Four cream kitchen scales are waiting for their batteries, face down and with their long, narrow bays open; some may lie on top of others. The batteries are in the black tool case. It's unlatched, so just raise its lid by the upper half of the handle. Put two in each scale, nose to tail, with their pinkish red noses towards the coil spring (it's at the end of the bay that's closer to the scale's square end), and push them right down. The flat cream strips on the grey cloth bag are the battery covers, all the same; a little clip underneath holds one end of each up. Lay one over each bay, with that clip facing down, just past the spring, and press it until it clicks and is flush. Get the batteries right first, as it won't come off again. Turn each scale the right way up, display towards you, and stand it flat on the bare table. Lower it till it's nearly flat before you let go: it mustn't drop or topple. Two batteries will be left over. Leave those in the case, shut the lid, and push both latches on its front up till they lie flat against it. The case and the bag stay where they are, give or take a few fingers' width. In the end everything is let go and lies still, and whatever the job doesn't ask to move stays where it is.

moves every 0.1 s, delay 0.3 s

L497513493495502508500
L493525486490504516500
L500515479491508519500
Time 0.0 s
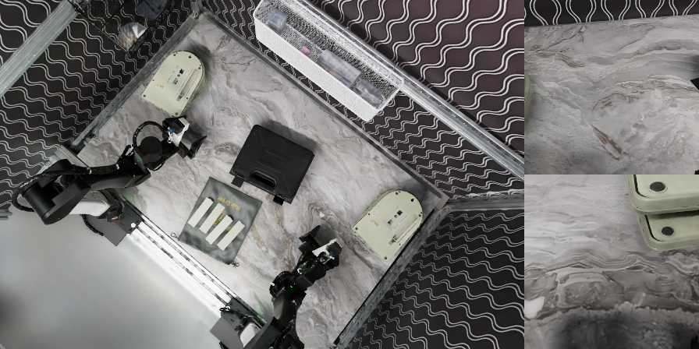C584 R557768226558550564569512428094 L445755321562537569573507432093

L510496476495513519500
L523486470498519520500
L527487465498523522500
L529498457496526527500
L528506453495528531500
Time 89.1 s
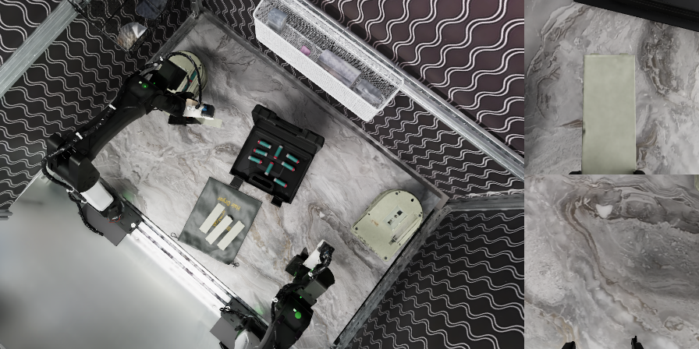C584 R539747216524583550583510445030 L451747323545589497480507402028

R539466514512508480500 L480488558506439493500
R534468515511506482500 L482489557507443493500
R528471515511504484500 L484495553507453494500
R522475515510503487500 L486501549506460494500
R518478515509501490500 L489510541505471496500
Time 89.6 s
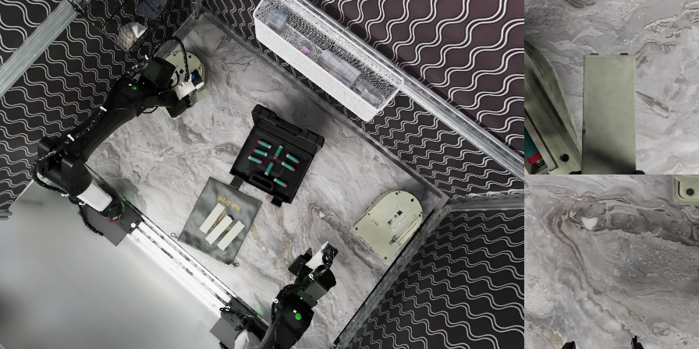C584 R543745215531581550580506441030 L441748341534590528558504418028

R513482513508500492500 L490514536504479498500
R510485511507500494500 L495507528505486499500
R507488509505500496500 L498501523505491499500
R504492507503500497500 L500496520506494498500
R502495504 L501494519506496498500
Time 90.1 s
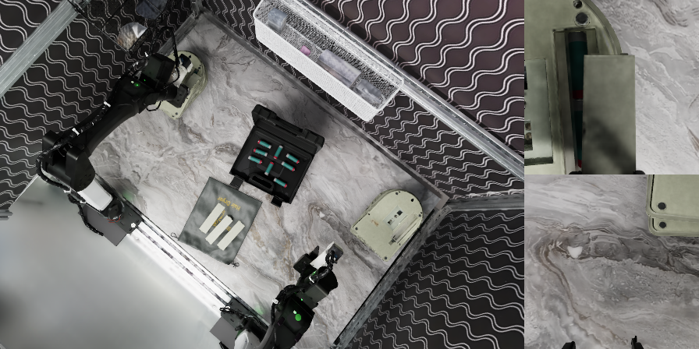C584 R547741217540575553579502439030 L435752351522590538584502446028

R501497503 L502494519506496498500
R501498502 L501494518506497499500
L502495516506497499500
L501495511505498499500
R499503499 L501497506
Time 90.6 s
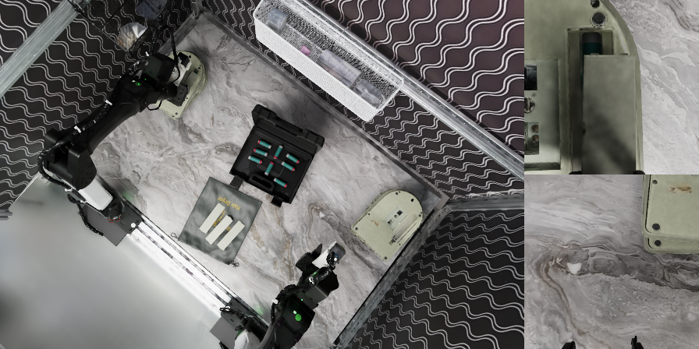C584 R549738219543571556579501438030 L434753353521589540586502450028

R499503499 L500498503
R499503499
R499503499
R499503499
R499502499
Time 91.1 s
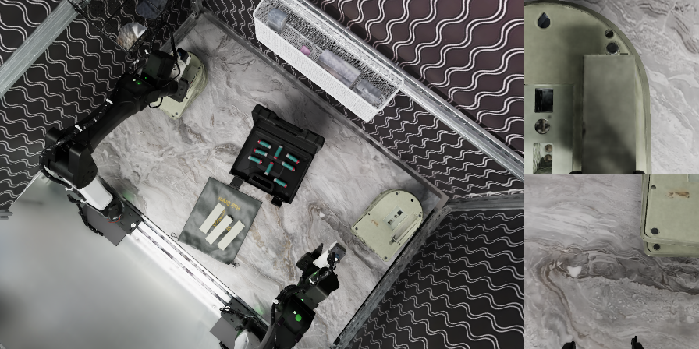C584 R549738219543571556579501438030 L435752356521587545588504452028

R499502499
R499502499 L501505503
R499502499 L502508507501499499500
R499502499 L501513506500499500500
R499502499 L500515503499500500500
R499502499 L499512500
L499508498
L499507497
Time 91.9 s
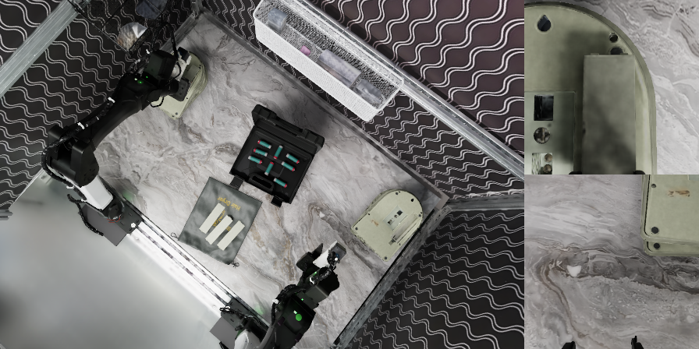C584 R550738219543571556579501438030 L435754358521587545588504452028

L499508496
L498508495
L498508495
L498507495
L499505497
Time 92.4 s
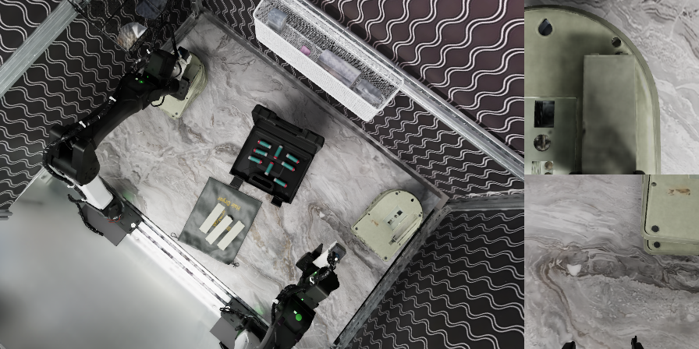C584 R549738219543571556579501438030 L435755359521586546588504453028

L500502498
L500502499
L500501499
hold
hold
L501500500500500500514
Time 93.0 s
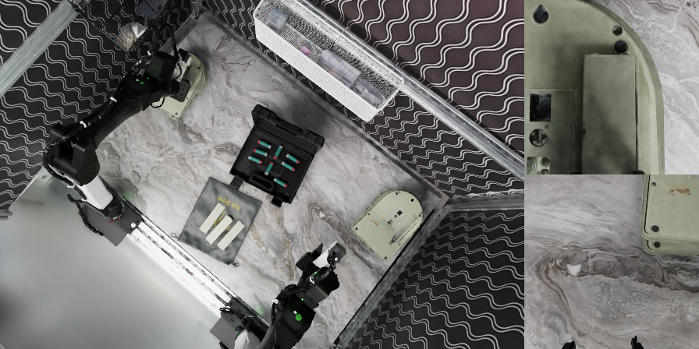C584 R549738219543571556579501438030 L434756358520587545588504453028

L501500500500500500511
L500500500500500500507
hold
hold
hold
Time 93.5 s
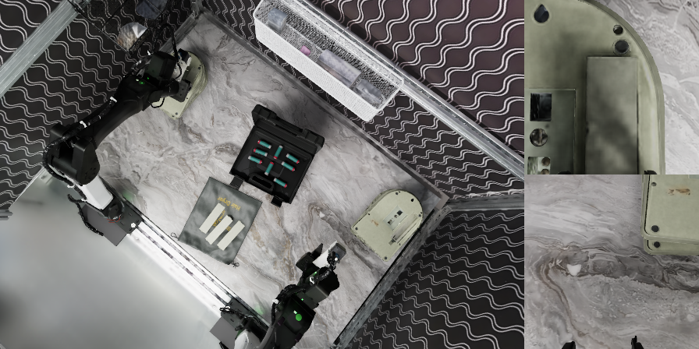C584 R549738219543571556579501438030 L434756358520587545588504453040

L501492500
L500483500
L500483500
L501484501
L501487500
L501489500
L501488501
L501488501
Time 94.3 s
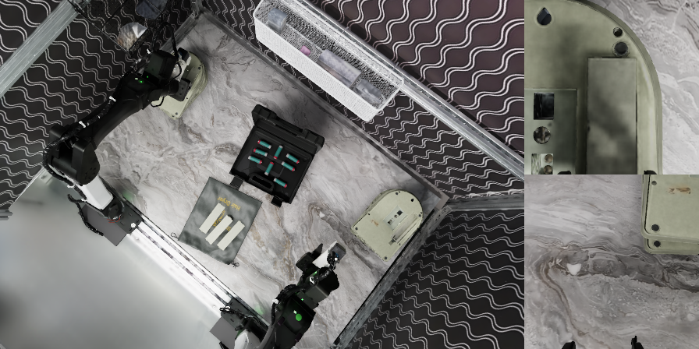C584 R549738219543571556578501438030 L434755358520588544588504453039

L501489501
L501491500
L500493500
L501493500
L501493501
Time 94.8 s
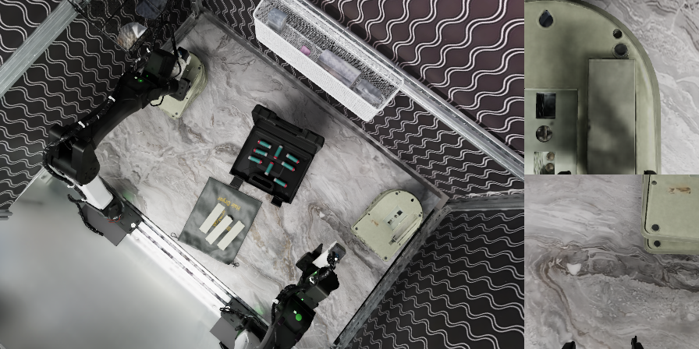C584 R549738219543571556578501438030 L434754358520588544588504453039

L501494501
L501495501
L501497500
hold
hold
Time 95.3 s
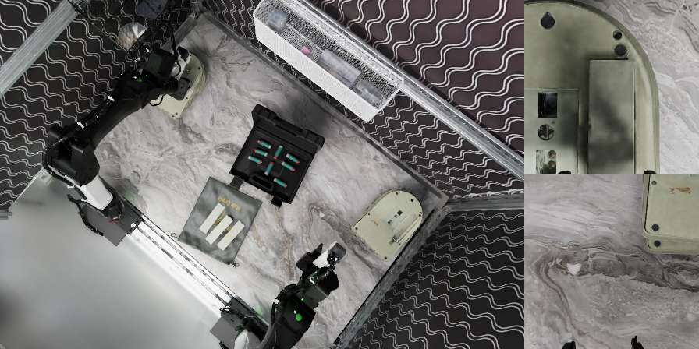C584 R549738219543571556578501438030 L434753358520588544588504453039

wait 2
L502502503
L504502506499500501500
L506502510500501500495
L507506512499501501495
L505515508498500501492
L504520505497500502492
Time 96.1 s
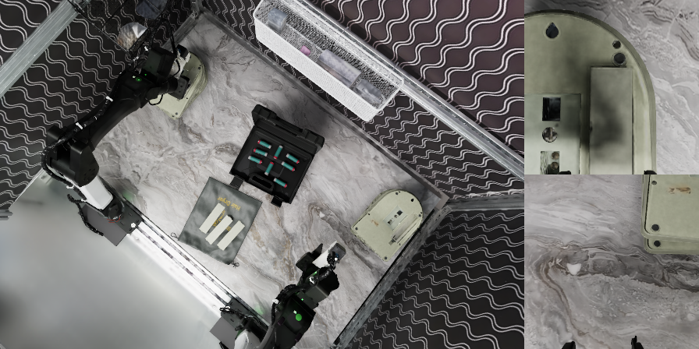C584 R549738219543571556578501438030 L435750359521586546588504453039

L501526502497500502492
L501528502497500502492
L501532502497500502492
L500537500496500502492
L498542497495500503492
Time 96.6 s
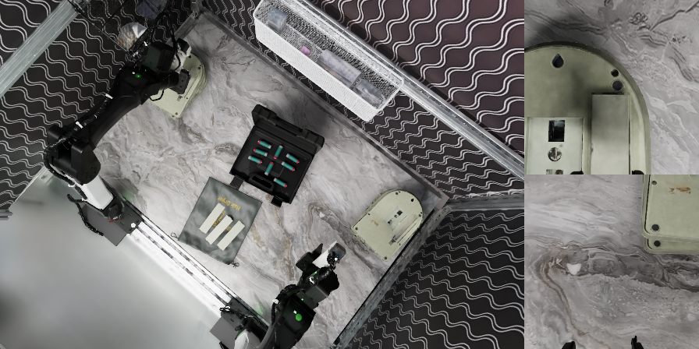C584 R549738219543571556578501438030 L437747362522585548588504453025

L496544494494500504492
L497538495494500504494
L498531496495500503495
L499526498496500502495
L498525498496500502495
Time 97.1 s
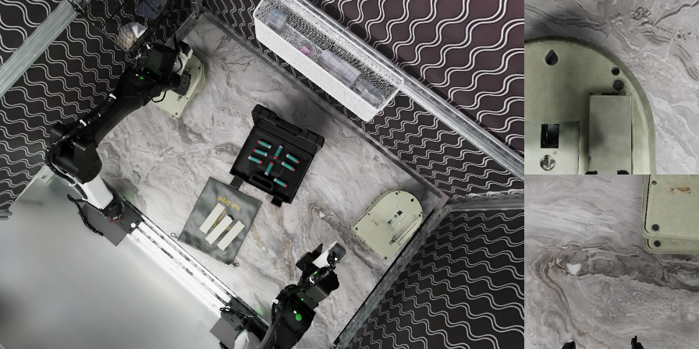C584 R549738219543571556578501438030 L437751362522585548588504453011

L498525497496500503500
L498526497495501503500
L498523496496500503500
L498516497497500502506
L499508497
